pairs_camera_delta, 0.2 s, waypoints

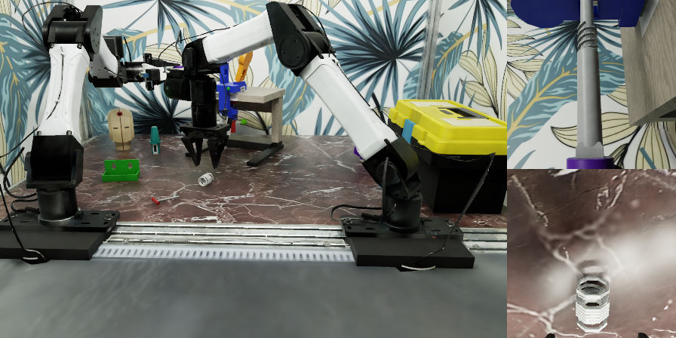R -112 -18 966, 0 95 33, 91 13 -38, 46. L -226 -287 1188, 95 -11 31, 1 95 31, 26. Camera 354, 0 -95 -32

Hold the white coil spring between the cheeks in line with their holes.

R: position x=-9 y=+15 z=+10 rotation rx=+1.6 ry=-1.6 rz=+1.5 grip=-1 | L: position x=+0 y=+0 z=+0 rotation rx=+0.0 ry=+0.1 rz=+0.0 grip=-26
